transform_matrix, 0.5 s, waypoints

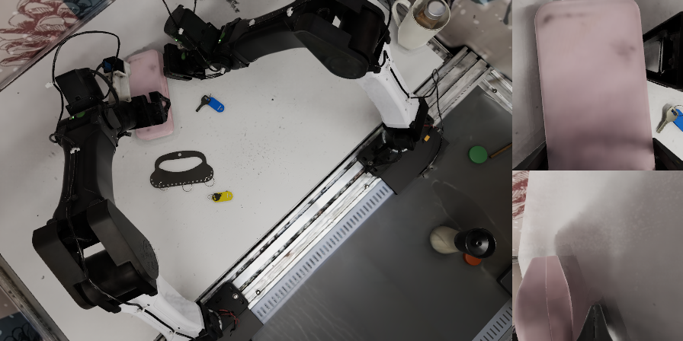R 501 -17 12, 53 52 -67, -33 -60 -73, 0. L 449 71 40, 20 -52 -83, -60 -73 32, 93. Camera 86 73 770, 11 -11 -99, -69 -73 0
right matrix: 0.777 -0.335 0.534 0.501 -0.613 -0.595 0.519 -0.017 0.144 -0.730 -0.668 0.012; gripper: 0.000
left matrix: 0.774 -0.601 0.200 0.449 -0.434 -0.733 -0.524 0.071 0.461 0.319 -0.828 0.040; gripper: 0.093

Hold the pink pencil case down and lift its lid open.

right matrix: 0.783 -0.382 0.490 0.484 -0.610 -0.623 0.489 -0.031 0.118 -0.682 -0.722 0.009
left matrix: 0.774 -0.601 0.199 0.450 -0.438 -0.736 -0.516 0.072 0.457 0.312 -0.833 0.040; gripper: 0.083
